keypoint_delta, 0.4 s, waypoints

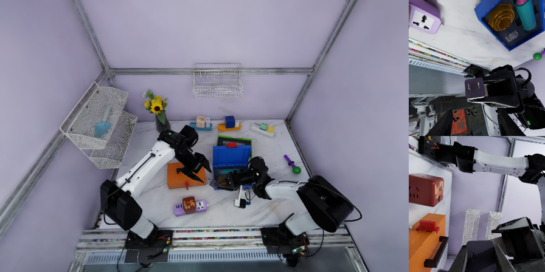R 58 690 299, -97 3 -25, 1 -99 -15, 28. L 3 646 324, 60 77 -22, 60 -25 76, 50. Camera 874, 0 77 64, 100 0 0

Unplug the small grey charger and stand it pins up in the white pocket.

R499496501500477496504508494 L500493500498505509503497492
